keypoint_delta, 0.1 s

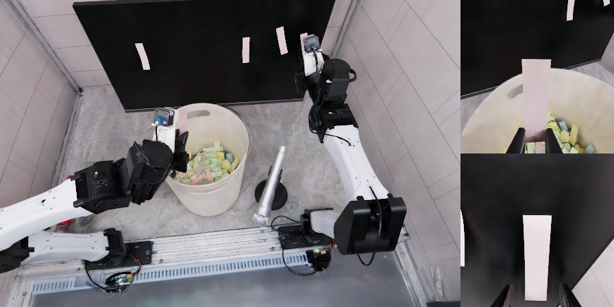R 208 511 612, -9 8 99, 95 -29 11, 41. L -130 533 368, 29 32 90, 95 1 -31, 17. Camera 881, -2 86 51, 100 2 0

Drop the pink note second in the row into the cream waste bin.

R500500500504499501495501500 L499502500482502505514503494
